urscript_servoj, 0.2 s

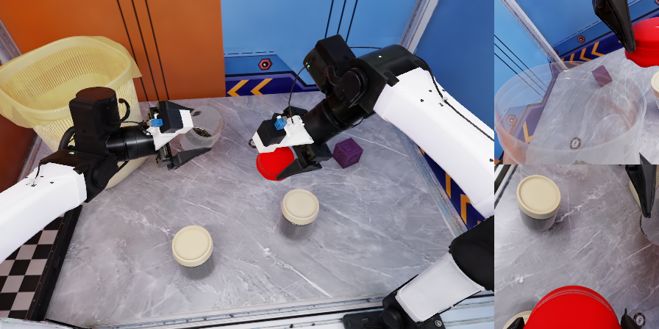R joints 24 90 95 -75 -36 -83, 259 -81 266, 2 65 -76, 91 30 28, 66. L joints -18 81 56 8 52 46, 336 55 274, 32 -93 -19, -83 -18 -53, 73. Camera -108 13 714, 62 -7 -78, -11 -99 1
servoj([0.4228, 1.5634, 1.6524, -1.3118, -0.6309, -1.4569]) # right
rq_move(74) # right
servoj([-0.3064, 1.4179, 0.9784, 0.1395, 0.9027, 0.8005]) # left
rq_move(56) # left

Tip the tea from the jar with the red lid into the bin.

servoj([0.3096, 1.3601, 1.3797, -1.0988, -0.4142, -0.9913]) # right
rq_move(185) # right
servoj([-0.1905, 1.4438, 1.0750, 0.2864, 0.8800, 0.7783]) # left
rq_move(166) # left
